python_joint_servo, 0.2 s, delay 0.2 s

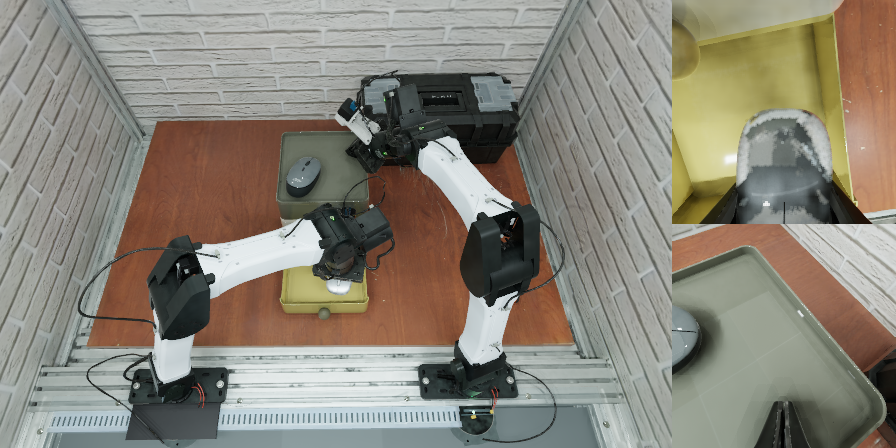R joints 19 108 98 -37 -26 -29, 458 -73 222, 44 62 -66, 83 -55 4, 0. L joints -62 113 96 -64 -10 -51, 217 -43 109, 22 -4 -97, -18 -98 0, 55. Camera -141 -39 908, 51 1 -86, -1 -100 -2
right.servo_j([0.340, 1.880, 1.717, -0.650, -0.450, -0.497])
right.gripper.move(0.000)
left.servo_j([-1.081, 1.976, 1.671, -1.125, -0.179, -0.888])
left.gripper.move(0.055)

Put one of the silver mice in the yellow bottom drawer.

right.servo_j([0.350, 1.895, 1.710, -0.675, -0.484, -0.497])
left.servo_j([-1.079, 1.958, 1.654, -1.109, -0.198, -0.887])
left.gripper.move(0.051)
